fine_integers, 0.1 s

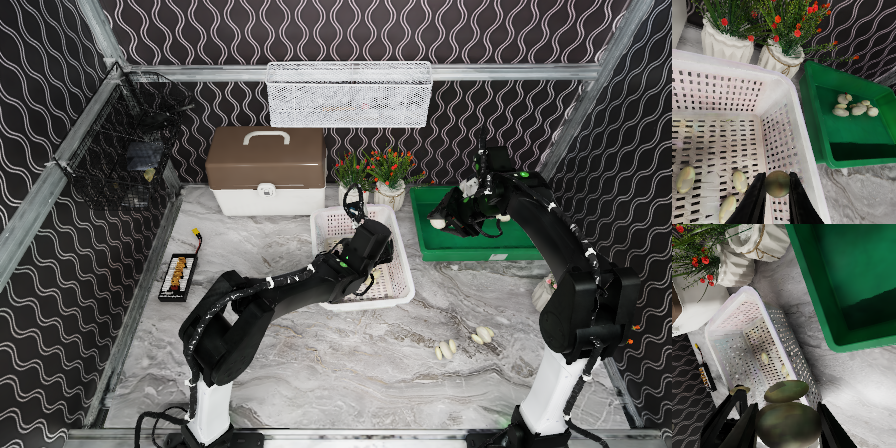R 445 -181 195, 35 47 -81, -34 -75 -57, 42. L 426 -35 148, 80 -31 -52, -7 -90 42, 18. Camera -124 56 884, 63 0 -78, 0 -100 0
44471,-18143,19470,-24827,5904,-3203,4205,42624,-3526,14753,24142,1823,12368,1767

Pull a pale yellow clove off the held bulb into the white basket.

46000,-25520,16950,-27631,3468,-4672,3494,42284,-2516,7918,26868,-557,10909,1110
